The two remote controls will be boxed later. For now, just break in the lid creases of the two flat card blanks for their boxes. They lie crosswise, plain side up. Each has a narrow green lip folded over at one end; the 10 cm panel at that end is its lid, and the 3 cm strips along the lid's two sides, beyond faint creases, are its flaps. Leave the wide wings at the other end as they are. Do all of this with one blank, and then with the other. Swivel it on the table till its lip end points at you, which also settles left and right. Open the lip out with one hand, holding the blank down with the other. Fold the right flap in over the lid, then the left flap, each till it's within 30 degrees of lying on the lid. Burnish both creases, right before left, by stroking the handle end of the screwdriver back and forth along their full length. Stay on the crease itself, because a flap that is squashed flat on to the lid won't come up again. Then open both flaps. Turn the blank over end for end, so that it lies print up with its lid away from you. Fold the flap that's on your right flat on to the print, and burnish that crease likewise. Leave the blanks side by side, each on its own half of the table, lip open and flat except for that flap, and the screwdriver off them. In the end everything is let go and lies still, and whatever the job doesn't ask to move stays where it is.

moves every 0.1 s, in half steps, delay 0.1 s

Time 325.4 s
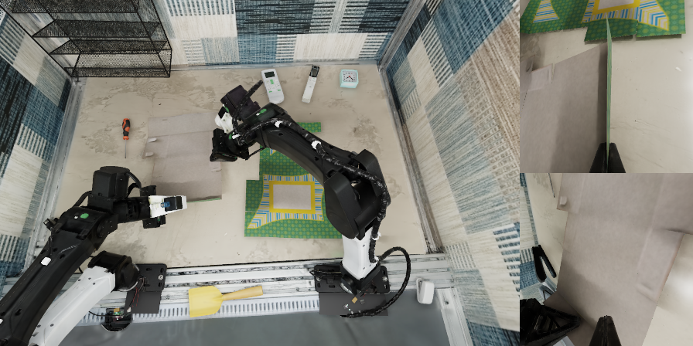C568 R470671328433574490573567511000 L452678298567568530515528405003

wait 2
R495478514523492515514
R489458524545482530507
R493436514572470547513
R500406504591460560507
R511386488603454569521 L502496498
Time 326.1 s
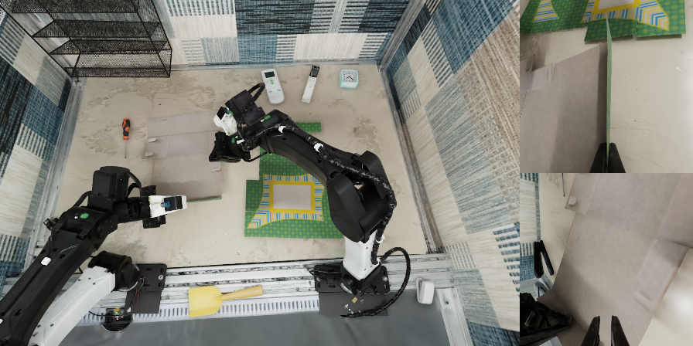C568 R472671327426567495562572531015 L452678298567568530515528405003

R513378481611450573515 L502492498502502500499
R522390467609450571522 L500484496
R526402459607450569514 L498474494502500504499
R530406453605450569521 L496448494506502504499
R534406449605450569514 L496424494508502506499
